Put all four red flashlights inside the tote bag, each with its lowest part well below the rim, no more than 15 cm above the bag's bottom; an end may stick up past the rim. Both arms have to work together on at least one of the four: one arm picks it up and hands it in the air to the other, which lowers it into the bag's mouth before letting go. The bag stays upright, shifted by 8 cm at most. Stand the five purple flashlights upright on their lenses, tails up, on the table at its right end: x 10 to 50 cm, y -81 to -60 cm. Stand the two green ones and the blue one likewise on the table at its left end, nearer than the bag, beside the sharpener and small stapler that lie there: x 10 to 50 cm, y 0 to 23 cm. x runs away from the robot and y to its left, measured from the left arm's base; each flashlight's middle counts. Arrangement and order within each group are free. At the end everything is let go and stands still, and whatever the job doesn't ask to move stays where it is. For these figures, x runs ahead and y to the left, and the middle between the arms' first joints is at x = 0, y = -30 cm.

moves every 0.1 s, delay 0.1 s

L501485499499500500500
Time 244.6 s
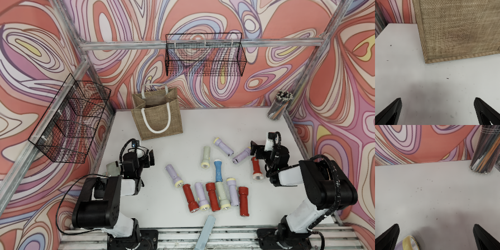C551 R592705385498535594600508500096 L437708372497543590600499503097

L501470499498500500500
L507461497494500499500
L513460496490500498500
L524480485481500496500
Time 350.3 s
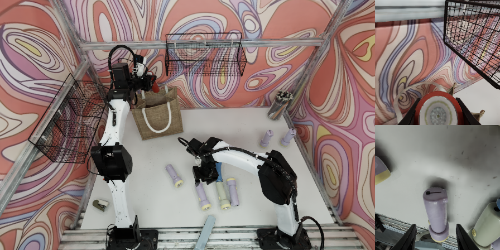C551 R512712329486596474596519518052 L453636434542527587590498457045

R502498496 L501488496
R501498498 L501489496
L502495498
L502501500
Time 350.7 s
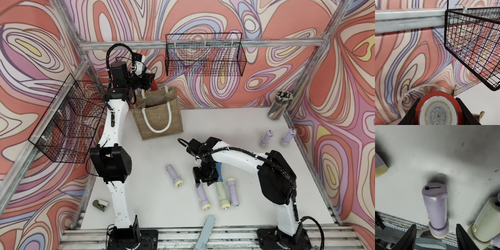C551 R512711328487595472597518518052 L453632433541525588591500458045

L501505501
L501506501
L501505501
L501506501
L501506501
L501505501
L501505501
L501505501
L501504501
L501504501
L501504501
L501503501
L501504501
L501503501
R498501498501498497500 L503518505497500500490
R497502495502496494500 L505532509495500501490
R496503492503494490500 L505545513493500502490
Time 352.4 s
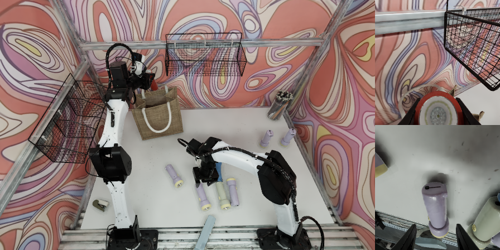C551 R512711328488595472597518519052 L453633433541526588591500458045

R500505492502495490500 L504535512495500503490
R504506492502495488500 L505536515496500503490
R506505492502494486500 L505538515496499504490
R505504493502494486500 L505537514496499504490
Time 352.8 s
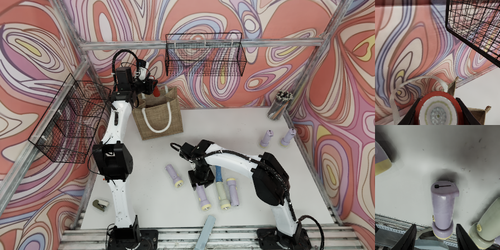C551 R509712325496597474596511525052 L454644436541532585590498457045

R506514493501496489500 L505540515496499504490
R510524494500498491500 L504540515496499504490
R511532496500500493500 L502533513497499503490
R510539497500500495500 L501526511498499503490
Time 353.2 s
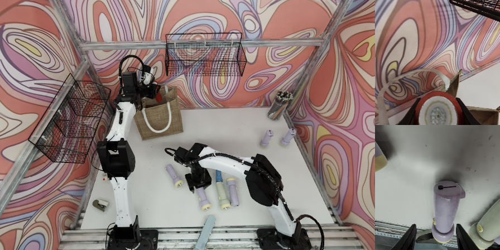C551 R508715324504597476595503530052 L456655439540538583590498457045

R506533498500500497500 L500515508
R503524500 L500508506
R501514501 L501505505
R502509500 L501504505
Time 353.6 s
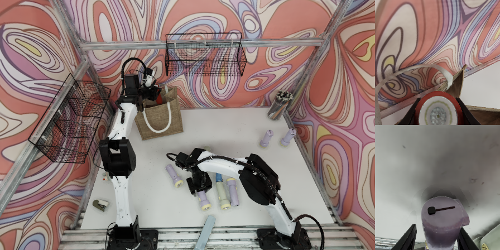C551 R510723323506597475595502530052 L456659440540541582590498457045

R505507499 L501504505
R506507498500500497500 L501504505
R505506498 L500504504
R503504499 L500503503
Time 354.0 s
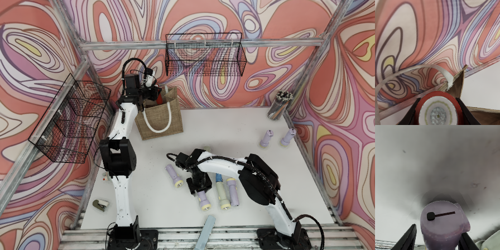C551 R510724323506597476595502530052 L456660440539541583590499457045

R502502499500500499460 L499501502501500500521
R501501499500500499460 L499499501501500500521
R501500499500500500465 L499500501500500500519
R501500499500500500465 L500503499
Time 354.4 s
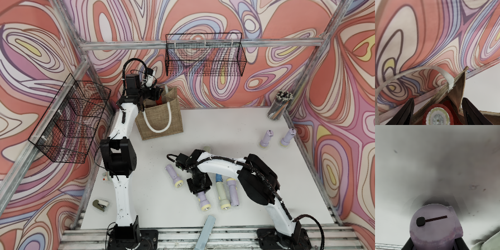C551 R510725323507597476595500530036 L456660441539539583591500458064

R501500499500500500465 L500504499
L500504499
R501485501501500500490 L497492491497499500500
R502471502503500500490 L495480484496499500500
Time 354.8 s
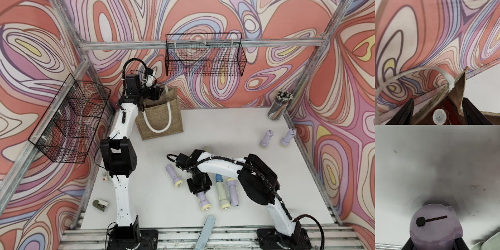C551 R510725323507597476595500530036 L456660441539539583591500458065

R507459509507501501490 L498472474493498500500
R512448515511502502490 L504464466491497500500
R513440521515502505490 L507460460490496500500
R519442526516503506490 L513463454488496500500
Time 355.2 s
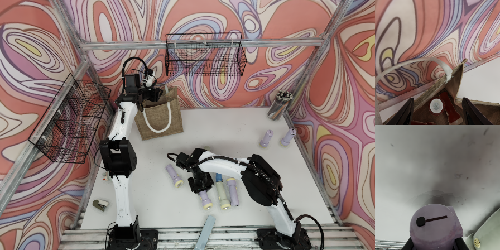C551 R513719324509598481595497530036 L456660437537548579591497459065

R527450528516503504490 L519470451487496499500
R534458530516503502490 L522479449485495499500
R526470523512502501490 L514485461489495499500
R525470523513501502490 L512491461488494499494
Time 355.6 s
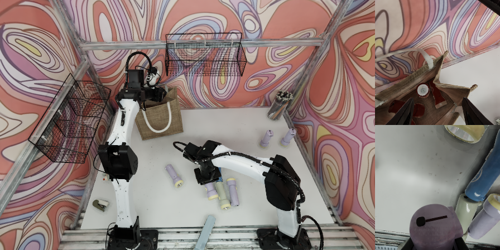C551 R519707331505600495597496526036 L463655426536558574592493461065

R526469526514500503490 L513496460487494499494
R530465530516500504490 L516500454485493499500
R522468528514500505490 L512496463489494499500
R521468529515500505490 L514496462490495500495
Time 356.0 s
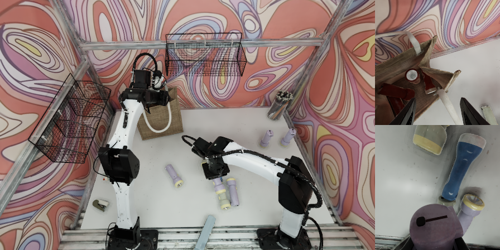C551 R528701337506600505597493523036 L469657417533567567593488466059

R524471529516499505490 L514497461489494500495
R530469531517499505490 L516501455487493500500
R523471527515499505490 L510496464490494499500
R523470529517499505490 L512497462490495499500
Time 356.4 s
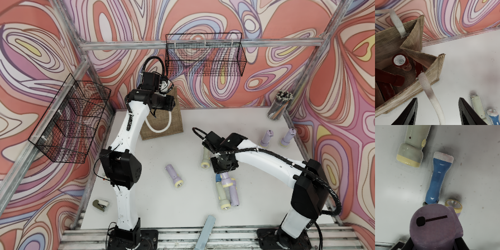C551 R537696343504599515598493520036 L476659408530574560594486470055

R524472530518499505490 L512499462490494499500
R531471531519499505490 L514503456488493500500
R524472528517500504490 L510499464491494500500
R523471529518499504490 L512499464491494499500
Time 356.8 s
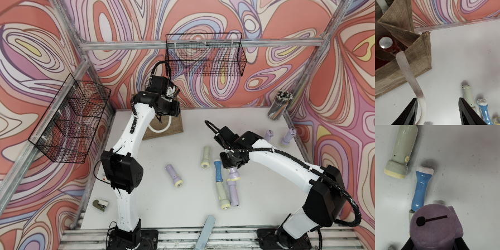C551 R546692349503597525598492518036 L482662399529580552595483474055

R526473530519499504490 L511501463490494499500
R533473531520499505490 L513505457488493500500
R526473528518500504490 L508500465491494500500
R524471529520499505490 L510501464491494500500
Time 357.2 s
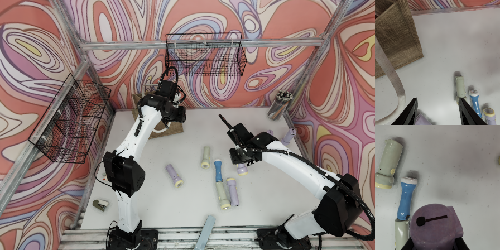C551 R556690354502594535599492515036 L488666390527585545596481478055

R525473530521498505490 L510502463490493500500
R534475530522499505490 L512506458488493500500
R525473527520499504490 L507502465491494500500
R522472527521497505490 L508503464491494500500
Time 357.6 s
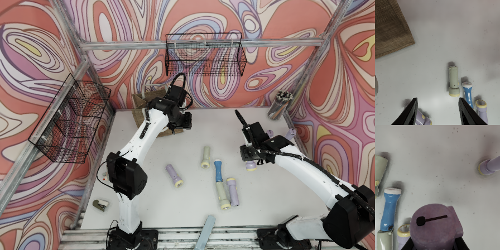C551 R567688359502589546599491512036 L495670382526589537596479483055

R524473528522497505490 L508504464490493500500
R534475529524498505490 L511507460489493501500
R524473526521498504490 L507503467491494501500
R521471527523496504490 L507505465491494501500
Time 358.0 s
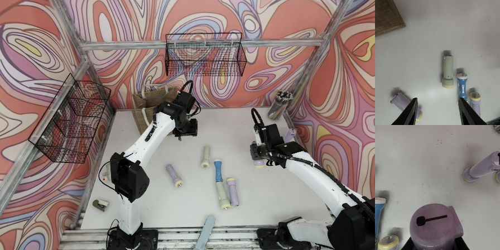C551 R578688362502584555599492508036 L501674374525592529597478487055

R524471528524496505490 L507506465491494501500
R534474528526497505490 L510511460489493501500
R525471525523497503490 L506504468491494501500
R522469526525496502490 L507504467491494500500
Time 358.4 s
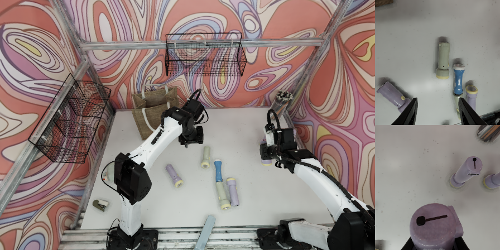C551 R589690366502578563600494505036 L506680365523595521597478492055

R525469527527495502490 L508506466490494500500
R536471526528497503490 L511513461488494500500
R527469524525497501490 L508507468491495500500
R524466525526495500490 L509508467490495500500
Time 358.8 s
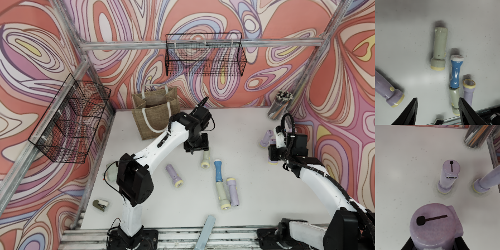C551 R599692368501570571600497501036 L511684357522597514598479496055

R526468526528495499490 L510509468490494500500
R537474524528496500490 L513515464488493500500
R528474522524496499490 L509511471490494501500
R525472523525495498490 L511514470489495501500
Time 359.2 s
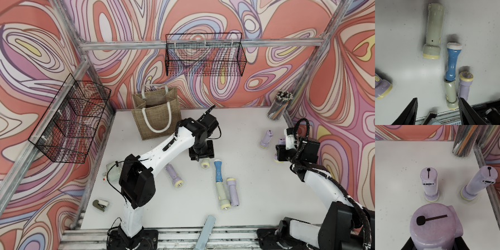C551 R610693370501561579600500499036 L517688349522597507598478500055

R527469523527495497490 L512519469488494501500
R535474521528496497490 L514526465486494502500
R538477519527497496490 L515531461484494503500
R534474519528496495490 L517530462484494503500
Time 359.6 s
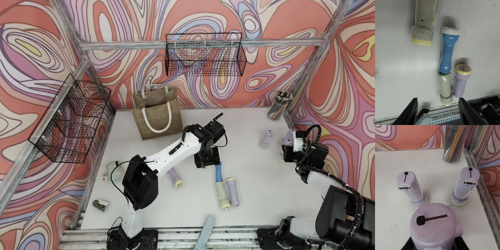C551 R619697373501551586600504497036 L522693341523597499597478505055

R527469519527495493490 L513525467486494502500
R523467517525495492490 L510522471488494502500
R518466515523496492490 L506519475489494502500
R516468512521496493490 L505517478490495503500
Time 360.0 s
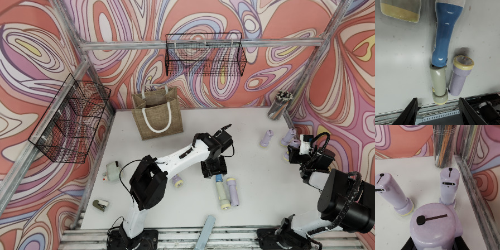C551 R628700375501541591600505497036 L529700333523597491597478509055

R513471510518497494490 L502515481491496503500
R511473509517497494490 L499514483491496503500
R509473508515498494490 L497512484492496503500
R508475507514498494490 L496511485492497504500
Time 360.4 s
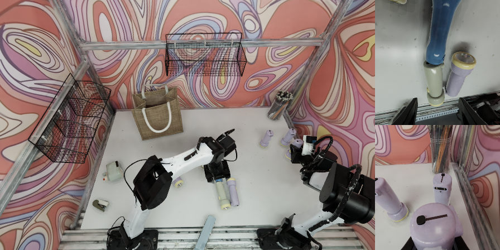C551 R631700376500534594600505498036 L533704330524596486597477513055

R508475506513498495490 L496512485493497504500
R508476505513498495490 L496511485493498504500
R507478505512498495490 L495511486493498504500
R507479504511498495490 L495511487493498504500
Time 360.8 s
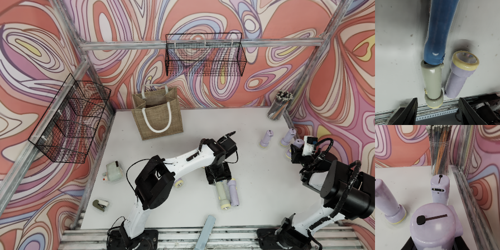C551 R632700377500530595600505498036 L534706329525596484596478514055

R506478505511498495490 L493510488494498504500
R506476504510499494490 L492508489494498504500
R505476504510499494490 L491505489495498504500
R505476504509499494490 L491504490495498504500
